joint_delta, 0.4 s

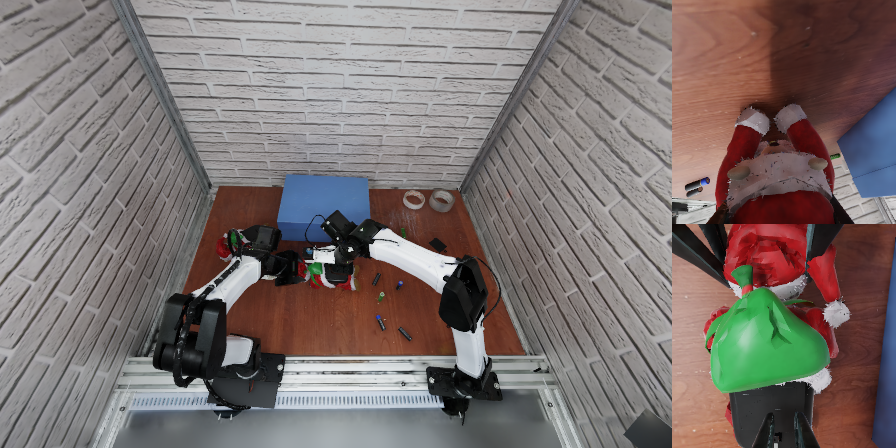R joints 53 119 105 -56 -4 -43, 283 90 127, 15 31 -94, 98 8 18, 14. L joints -6 75 41 -31 30 -107, 268 189 92, 30 -54 -79, 95 15 26, 48. Camera -135 83 886, 61 1 -79, 7 -100 4

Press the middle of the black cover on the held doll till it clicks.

R508551472532491505499 L497498499500497497489
